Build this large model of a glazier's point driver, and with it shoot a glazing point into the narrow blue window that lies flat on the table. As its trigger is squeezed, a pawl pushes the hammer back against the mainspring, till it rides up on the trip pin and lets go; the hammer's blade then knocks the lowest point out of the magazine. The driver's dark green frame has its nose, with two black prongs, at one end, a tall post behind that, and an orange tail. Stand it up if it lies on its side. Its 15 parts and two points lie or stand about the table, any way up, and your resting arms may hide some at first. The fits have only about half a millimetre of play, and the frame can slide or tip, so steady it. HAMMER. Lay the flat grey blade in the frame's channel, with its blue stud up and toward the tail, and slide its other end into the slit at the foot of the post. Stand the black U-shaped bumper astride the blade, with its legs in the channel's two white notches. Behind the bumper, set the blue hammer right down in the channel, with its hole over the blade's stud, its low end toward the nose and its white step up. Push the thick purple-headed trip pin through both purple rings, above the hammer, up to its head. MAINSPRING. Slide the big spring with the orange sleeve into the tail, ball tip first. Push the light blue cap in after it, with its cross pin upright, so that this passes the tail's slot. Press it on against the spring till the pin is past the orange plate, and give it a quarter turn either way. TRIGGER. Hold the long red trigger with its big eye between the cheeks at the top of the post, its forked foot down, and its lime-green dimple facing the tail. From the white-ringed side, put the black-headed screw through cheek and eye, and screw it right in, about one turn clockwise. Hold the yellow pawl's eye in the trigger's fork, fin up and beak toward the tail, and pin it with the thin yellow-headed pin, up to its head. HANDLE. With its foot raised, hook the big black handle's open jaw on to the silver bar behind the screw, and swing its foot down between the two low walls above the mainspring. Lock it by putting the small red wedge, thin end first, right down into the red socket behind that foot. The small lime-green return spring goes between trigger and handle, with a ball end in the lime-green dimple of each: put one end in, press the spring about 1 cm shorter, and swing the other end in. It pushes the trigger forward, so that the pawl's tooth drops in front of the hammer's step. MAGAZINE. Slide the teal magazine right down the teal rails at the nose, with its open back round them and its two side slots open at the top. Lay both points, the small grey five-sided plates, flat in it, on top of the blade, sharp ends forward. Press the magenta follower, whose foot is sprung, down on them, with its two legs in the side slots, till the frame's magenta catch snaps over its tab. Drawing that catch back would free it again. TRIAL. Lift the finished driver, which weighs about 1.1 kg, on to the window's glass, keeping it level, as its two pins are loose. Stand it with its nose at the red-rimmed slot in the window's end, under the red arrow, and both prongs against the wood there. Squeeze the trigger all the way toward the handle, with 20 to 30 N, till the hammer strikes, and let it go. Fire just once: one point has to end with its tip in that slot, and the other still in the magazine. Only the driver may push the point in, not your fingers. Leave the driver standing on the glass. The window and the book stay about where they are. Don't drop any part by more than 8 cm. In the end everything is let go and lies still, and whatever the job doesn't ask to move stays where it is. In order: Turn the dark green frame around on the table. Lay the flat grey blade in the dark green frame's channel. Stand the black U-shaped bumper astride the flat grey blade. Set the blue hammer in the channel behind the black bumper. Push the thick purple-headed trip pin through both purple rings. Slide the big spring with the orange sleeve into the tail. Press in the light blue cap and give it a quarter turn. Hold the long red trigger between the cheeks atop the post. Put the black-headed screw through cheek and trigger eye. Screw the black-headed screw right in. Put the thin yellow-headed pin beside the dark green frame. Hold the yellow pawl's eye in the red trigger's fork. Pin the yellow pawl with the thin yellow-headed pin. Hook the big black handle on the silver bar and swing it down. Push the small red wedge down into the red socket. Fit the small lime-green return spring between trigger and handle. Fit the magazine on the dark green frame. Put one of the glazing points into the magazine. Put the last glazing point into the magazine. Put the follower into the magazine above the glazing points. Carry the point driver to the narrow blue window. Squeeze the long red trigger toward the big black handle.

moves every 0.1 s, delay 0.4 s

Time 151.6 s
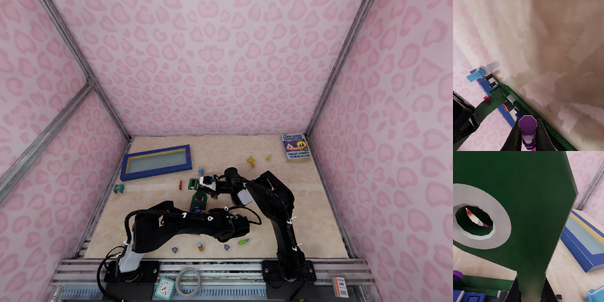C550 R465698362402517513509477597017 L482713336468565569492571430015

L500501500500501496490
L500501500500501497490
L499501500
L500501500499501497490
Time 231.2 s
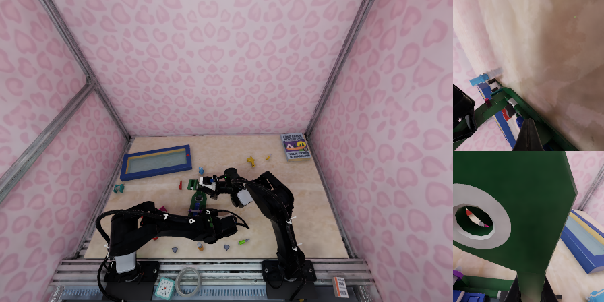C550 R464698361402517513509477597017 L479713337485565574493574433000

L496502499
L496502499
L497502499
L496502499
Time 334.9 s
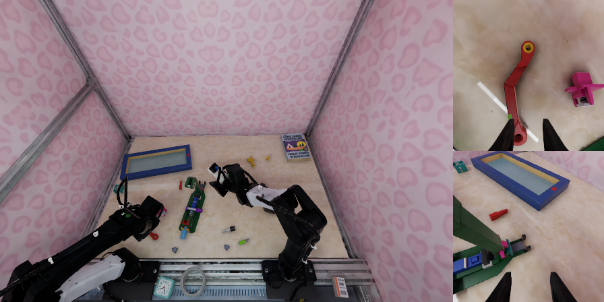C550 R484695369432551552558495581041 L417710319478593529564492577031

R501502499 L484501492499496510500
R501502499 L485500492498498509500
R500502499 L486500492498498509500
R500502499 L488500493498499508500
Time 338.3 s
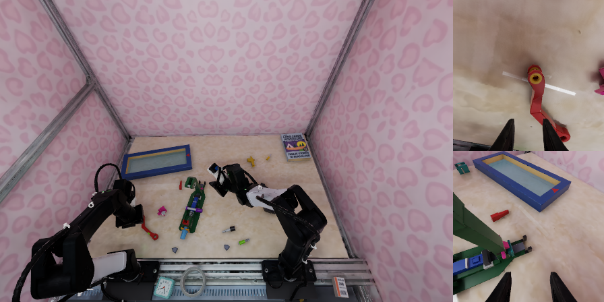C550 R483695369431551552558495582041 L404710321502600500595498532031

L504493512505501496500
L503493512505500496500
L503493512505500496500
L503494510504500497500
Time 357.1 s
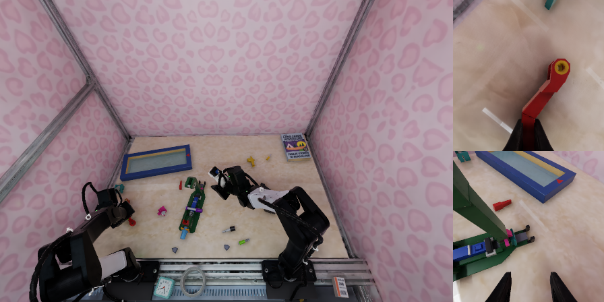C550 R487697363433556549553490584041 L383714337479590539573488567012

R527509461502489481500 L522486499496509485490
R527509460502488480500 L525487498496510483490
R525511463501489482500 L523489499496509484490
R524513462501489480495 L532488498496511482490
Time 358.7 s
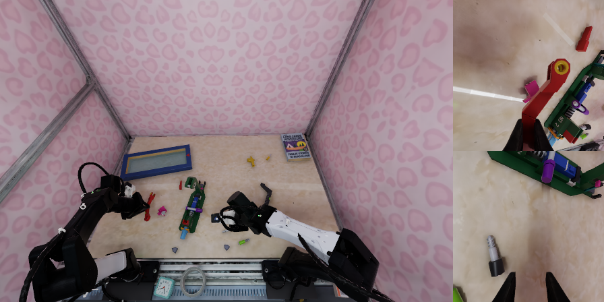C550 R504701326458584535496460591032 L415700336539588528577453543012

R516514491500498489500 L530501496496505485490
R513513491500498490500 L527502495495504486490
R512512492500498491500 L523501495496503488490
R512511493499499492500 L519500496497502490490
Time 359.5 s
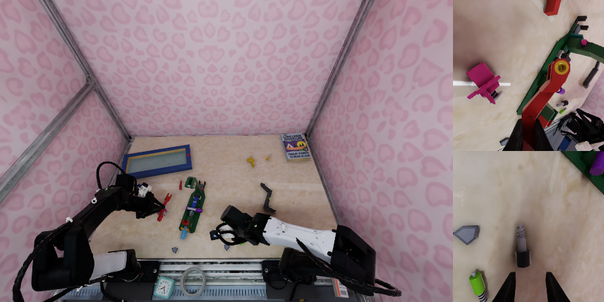C550 R507707317470589534478459588032 L432699335561577518569437536013

R511507495498500494500 L516501494496502492490
R510506496498500495500 L512500495496502493490
R507504497499500496500 L510499495496501494490
R504502499 L508500495496500495490
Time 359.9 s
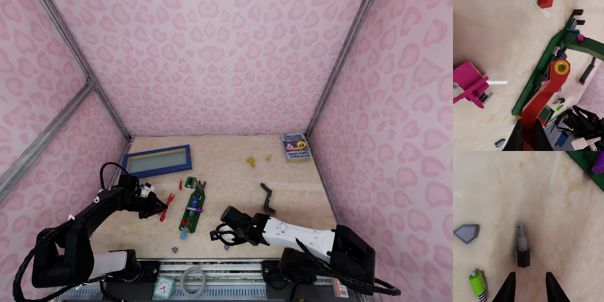C550 R507707317471589535478459588032 L435700335565574516567434535013

R502501500 L508499495497500495490
L508499495497501495490
L508499494496501495490
L506499495497500496490
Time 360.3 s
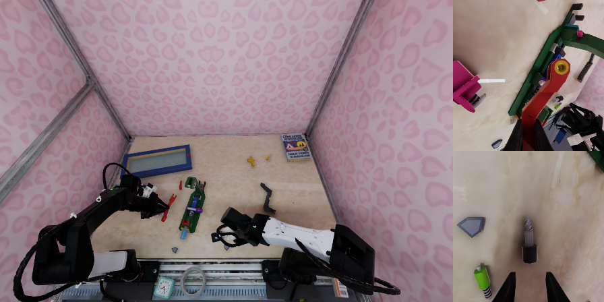C550 R509708316475591534476461589032 L436700335566573515566433535013

L504500496497500497490
L502500497
L501500498
hold
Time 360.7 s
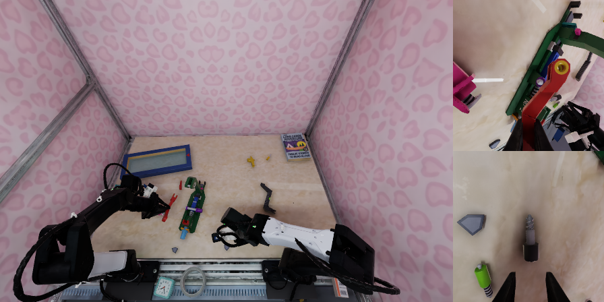C550 R510708316476591533476461589032 L438700334569571514564432535013

hold
hold
hold
hold
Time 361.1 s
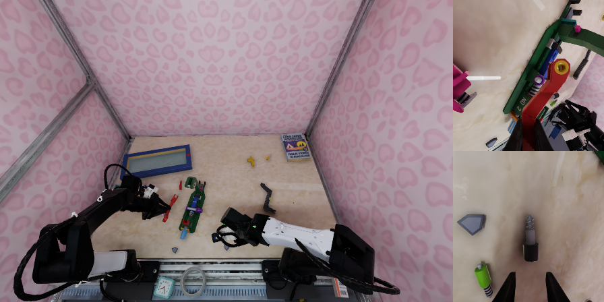C550 R510708316476591533476461589032 L438700334570570514562431536013

hold
hold
R498506503500499501500
R497512505499498501500
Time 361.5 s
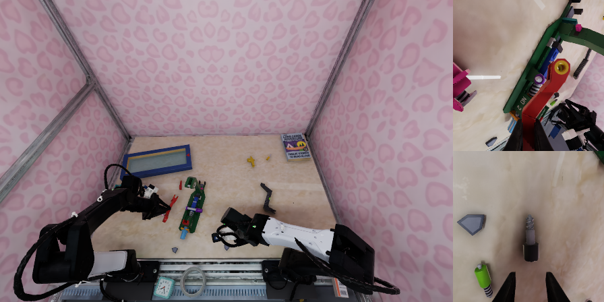C550 R510708316476591533476461589032 L438700333570570513562431537013

R497511505
R495510506499498503500
R492507505500498504500
R491509504500497504500
R492506503499498504500
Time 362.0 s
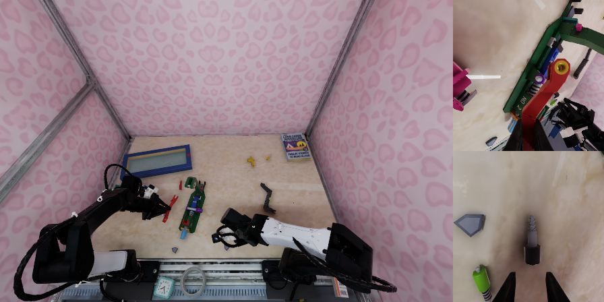C550 R510712317478592533474462589032 L438700333570570513562431537013

R493505503499498504500
R493504504499498504500
R493507503499498503500
R494508503499498503500
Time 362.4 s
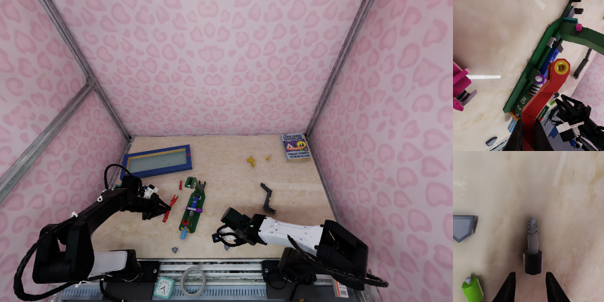C550 R509715318476591533473461588032 L438700333570570513562431537013

R494506502499498503500
R495503501499499503500
R495500501499499503500
R496500500499499503500
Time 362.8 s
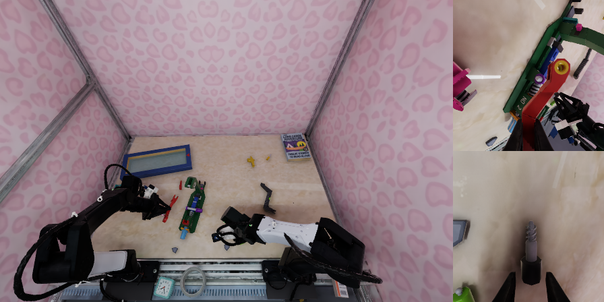C550 R509717319475591533472461588032 L438700333570570513562431537013

R497500500498499503500
R497500499
R498500499
R498500499
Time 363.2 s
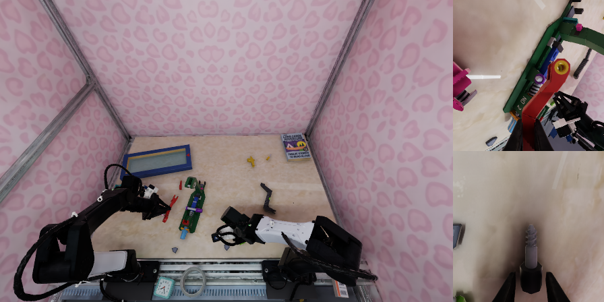C550 R508717320474591533472460587032 L438700333570570513562431537013

hold
hold
hold
hold
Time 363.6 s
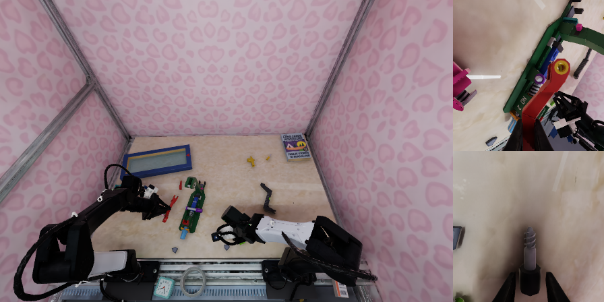C550 R507717320472591531472461588032 L438700333570570513562431537013

R500500500501501500467
R500500500501501499467
R500500500501501499480
R501500500500501499480
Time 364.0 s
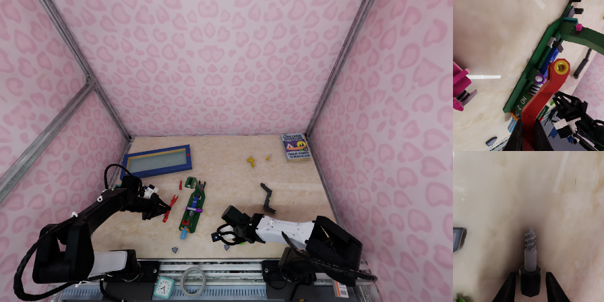C550 R507717320472591531472461588032 L438700333570570513562431537013

R502500501500501499480
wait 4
R501494500 L502498501497499499490
R501488500 L505496502494498498490
R498476503499501500490 L511492505487495496490
R495464507499502502490 L515485508482493493490
R485457516497506505490 L517482510481491492490
R482458522494509506490 L518482508480490491490
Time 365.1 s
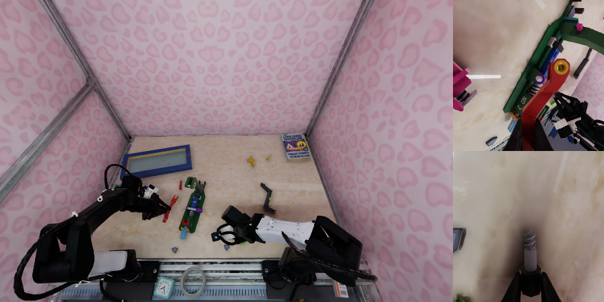C550 R508717320473591530472462588021 L439700333570570511562432539012

R484468520492509505490 L516484504481491491490
R483474518489510504490 L516484504481491491490
R482475516487510504490 L516483504481491491490
R479474518487510506490 L516482504482492491490
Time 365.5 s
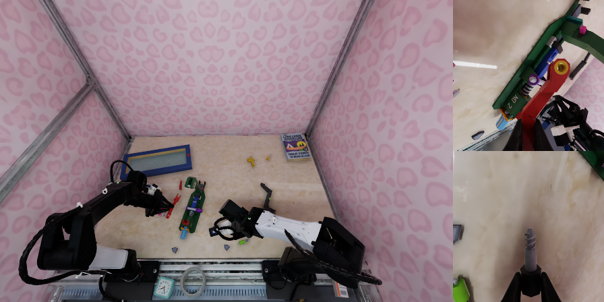C550 R504706324472591531478462590021 L443698336572569504557437552013

R478471520488511507490 L516484505482492490490
R478471519487511507490 L516487504481492490490
R479472518487511507490 L516490504481492491490
R478472518486511507490 L517491504480492491490
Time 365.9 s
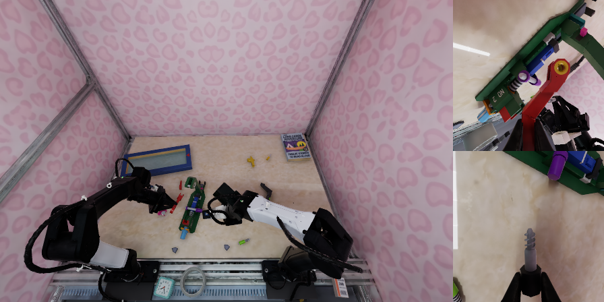C550 R498698333473593526489470595021 L447695338575566499550443566013

R478474517486511507490 L517492505481492490490
R478476516486511506490 L517493506482492490490
R481479512487510506490 L516494507483492490490
R484483508489508506490 L515493508485492491490
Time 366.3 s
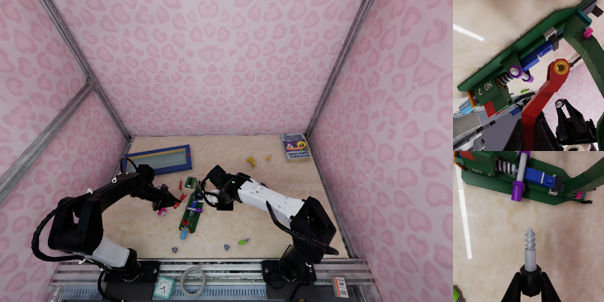C550 R491690341471594521503479598021 L451695339579561493543453577013

R487486505490506505490 L514492509487493491490
R489488504492505505490 L512491508489494492490
R490489503493504504490 L513492508488494492490
R492490502494503504490 L513492508488494492490
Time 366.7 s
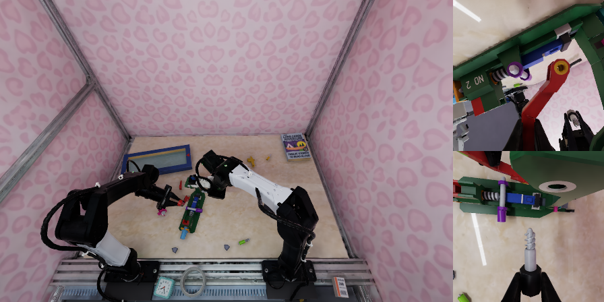C550 R485684348470594515515489598021 L454696340583555489535465587013

R492490501495502504490 L513493508488495492490
R494492500496501504490 L512493508488495492490
R496493499497500504490 L512492508488495492490
R496494499498500504490 L510491507490495493490
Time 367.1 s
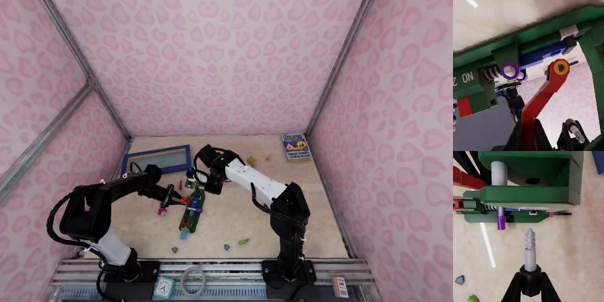C550 R482682350469594512520494598021 L457697341585550488529473592013

R496494500498500504490 L509491506492496493490
R495494500499499504490 L508491506493496493490
R495494500499499504490 L507492504494497494490
R496494500499499503490 L505493503495498495490
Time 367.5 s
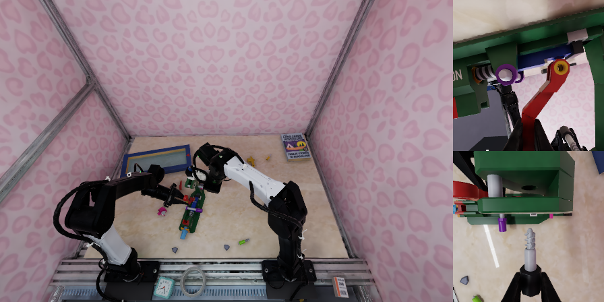C550 R482682350469595510521496598021 L460697342588546486525482595013

R497495500 L504493501496499495490
R498497500 L504493501496499496490
L503493501497499496490
L503494501498499496490
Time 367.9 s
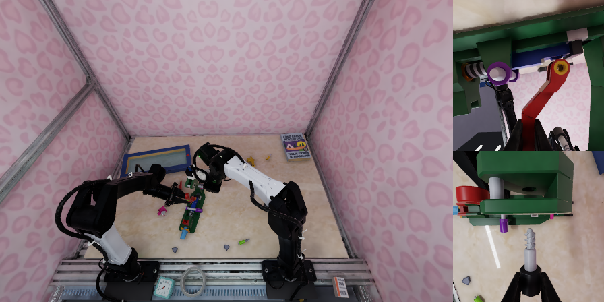C550 R481681350467594509522498598021 L461697344589544487522484596013

L502495501499500497490
L501497501
hold
hold
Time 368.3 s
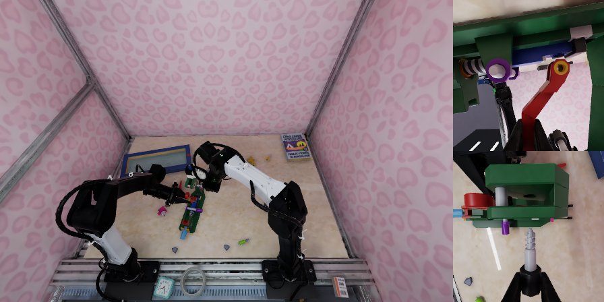C550 R481680350466594509521499598021 L461696343590541487521486597013

hold
hold
L501500502496500503490
L502500505491500505490
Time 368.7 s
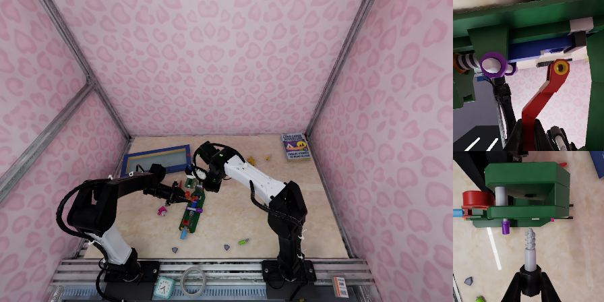C550 R481680350466594508521499598021 L462695344591540486520486597013

L502500504491500504490
L500503499492500504490
L498505494494499504490
L498505495495499504490
L498504496497500503490
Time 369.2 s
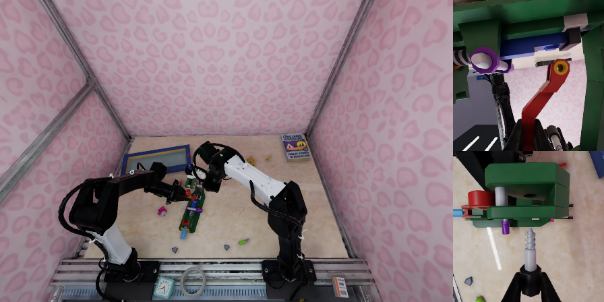C550 R481680350466594508521499598020 L463694347591540485521489597013

L498504496498500503490
L498504497498500503490
L498504498
L499503499
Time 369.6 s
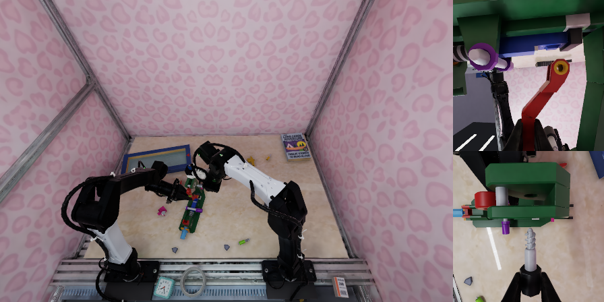C550 R481680350466594508521499598020 L463694346590540484521493598013

L499502499
hold
hold
hold
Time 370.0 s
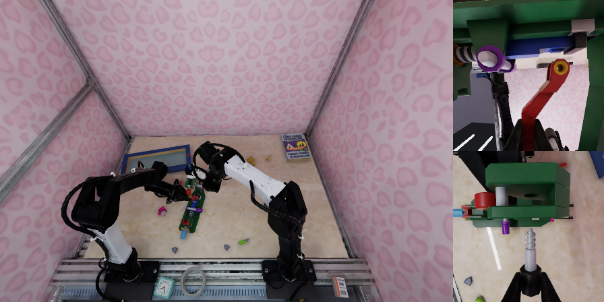C550 R481680350466594508521499598020 L462695345589541483521494598013

hold
L500500498496500501490
L500499497492499502490
L500499496489499502490
L500498497488499502490
L500498497487499502490
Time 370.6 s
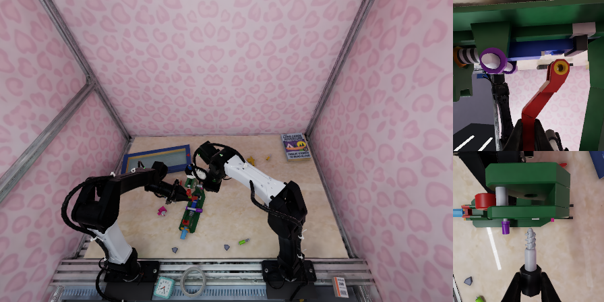C550 R481680350466594508521499598021 L462695345589542483521495598012

L499498496486499503490
L499497495485499503490
L499498494485498503490
L499498494488499502490
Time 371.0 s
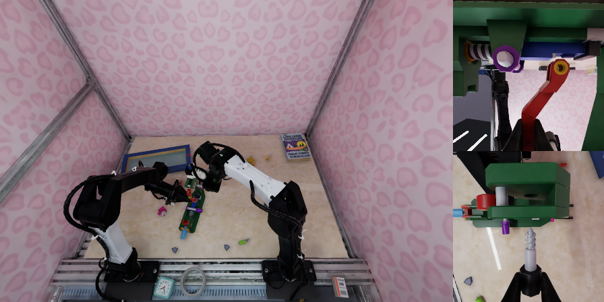C550 R481680350466594508521499598021 L462695344588542479520506598013

L499499495491499502490
L500500497494499501490
L500500498495499501490
L500500498496499501490
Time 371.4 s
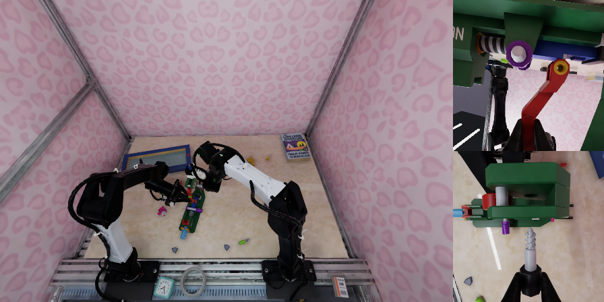C550 R481680350466594508521499598021 L462695344588541475519517597013

L500500498496499501490
L500500498497500501490
hold
hold
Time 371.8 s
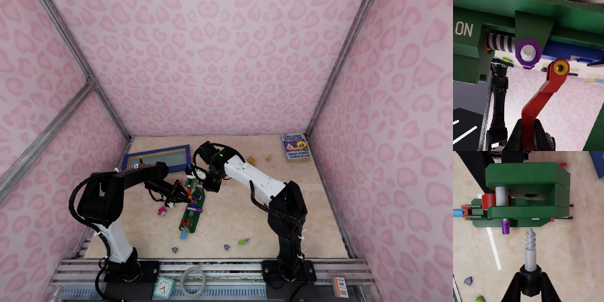C550 R481680350466594508521499598021 L462695343588541475519519596013

hold
hold
hold
hold
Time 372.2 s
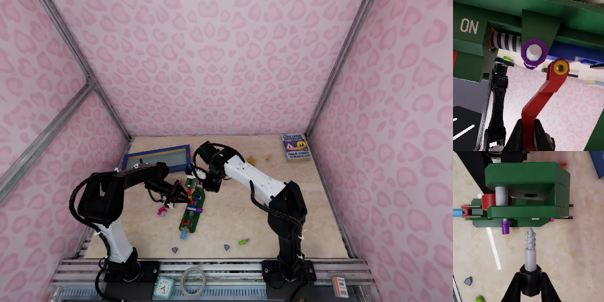C550 R481680350466594509521499598021 L462694343588541474518522596013

L500501502
L500501503
L500501504
L501501506
L501501509
L502501511
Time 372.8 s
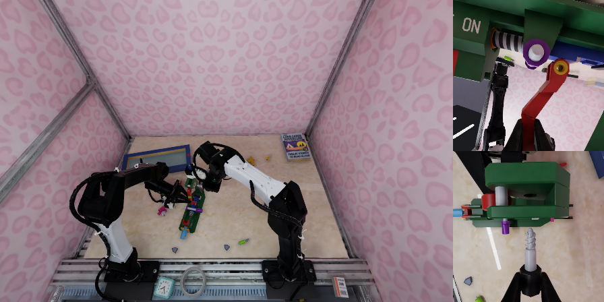C550 R481680350466594509521499598021 L462694343587541473518524595013

L502501513
L502501512
L501501509
L501501509502501500490
